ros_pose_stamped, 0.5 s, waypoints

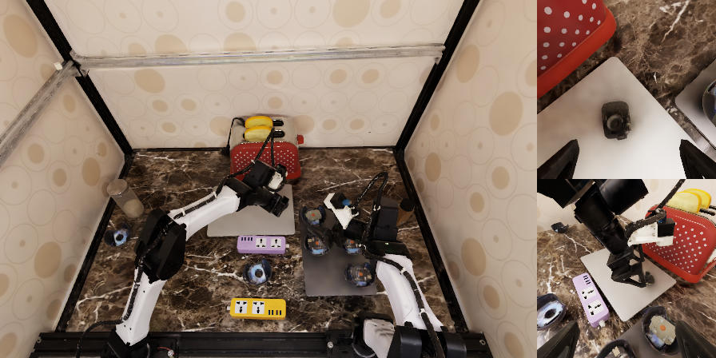R 294 -213 189, 59 74 -31, 78 -62 0, 86. L 438 -90 78, 41 -41 -81, -68 -73 2, 92. Camera -110 -72 903, 61 0 -79, -4 -100 -3
right_pose: {position: {x: 0.2937, y: -0.2127, z: 0.1894}, orientation: {x: -0.730, y: -0.351, z: -0.527, w: 0.256}}
right_gripper: {position: 0.0864}
left_pose: {position: {x: 0.4381, y: -0.0896, z: 0.0778}, orientation: {x: 0.887, y: -0.344, z: 0.282, w: 0.123}}
left_gripper: {position: 0.0923}

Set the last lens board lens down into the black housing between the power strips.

right_pose: {position: {x: 0.2936, y: -0.2127, z: 0.1892}, orientation: {x: -0.731, y: -0.351, z: -0.526, w: 0.257}}
right_gripper: {position: 0.0869}
left_pose: {position: {x: 0.4509, y: -0.0854, z: 0.0808}, orientation: {x: 0.886, y: -0.332, z: 0.302, w: 0.116}}
left_gripper: {position: 0.0928}
